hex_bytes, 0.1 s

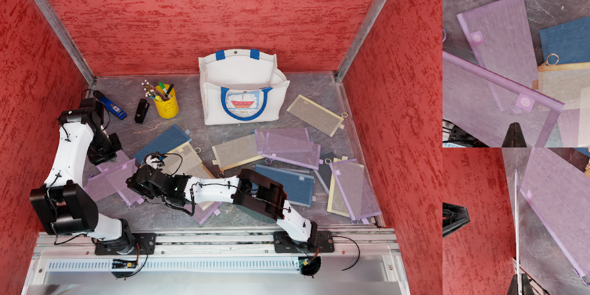R -318 862 325, -84 46 29, 44 89 -14, 3. L -372 825 392, 0 100 0, 88 0 48, 0. Camera 982, -1 88 47, 100 1 0

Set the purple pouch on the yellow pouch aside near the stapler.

7807FC85A81B83B823FFF800800800800800800FFF
